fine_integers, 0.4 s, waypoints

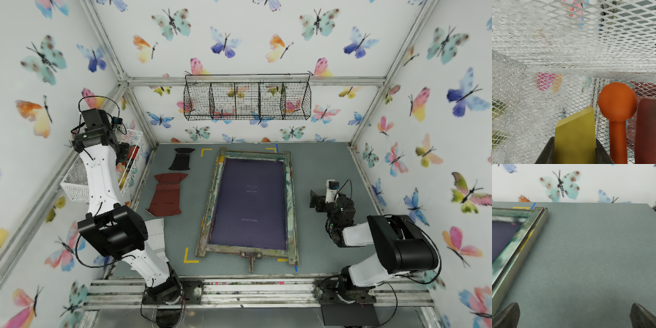R 359 -291 90, 94 3 -33, 3 -100 0, 94. L 392 522 311, 48 44 -76, 14 -89 -43, 30. Camera -112 48 870, 63 0 -78, -1 -100 0
35942,-29090,9025,-25402,-369,-18108,9380,39195,52241,31079,-25805,-261,-7079,2967

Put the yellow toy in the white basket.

35942,-29090,9027,-25391,-363,-18120,9380,38980,52247,30710,-25957,-192,-6931,0
